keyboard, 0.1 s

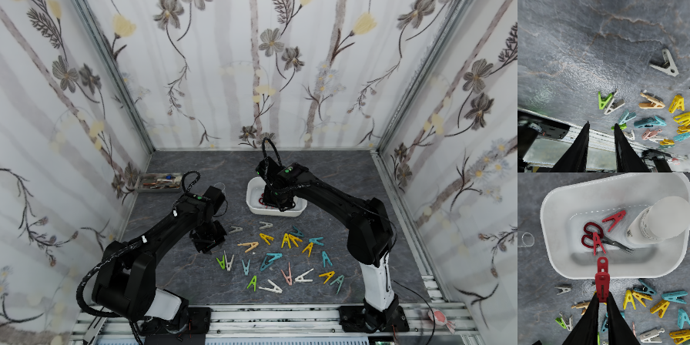R 61 765 482, -8 96 27, 98 13 -16, 11. L -148 801 325, 11 99 -10, 82 -3 57, 31. Camera 891, 0 77 64, 100 0 0

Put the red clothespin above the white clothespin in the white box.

R> a9 w12 q1 x11 L> f7 q1 x1
